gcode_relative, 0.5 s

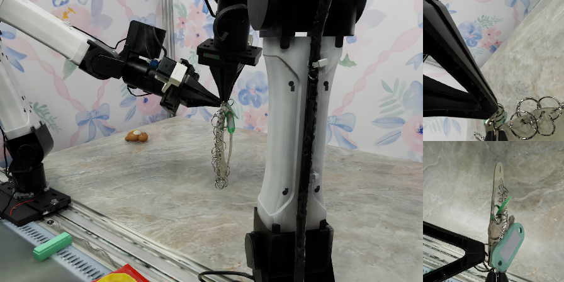R 216 -63 244, 14 21 -97, 32 -93 -16, 2. L 225 -31 225, 27 -93 -27, -57 8 -82, 2. Camera -304 -423 361, 76 57 -31, 60 -80 -1

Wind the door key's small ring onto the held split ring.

T1 G91 G1 X1.1 Y1.2 Z1.0 A-0.1 B0.5 C0.1 S16.7
T2 G91 G1 X0.6 Y0.3 Z0.8 A0.0 B0.0 C0.3 S0.0
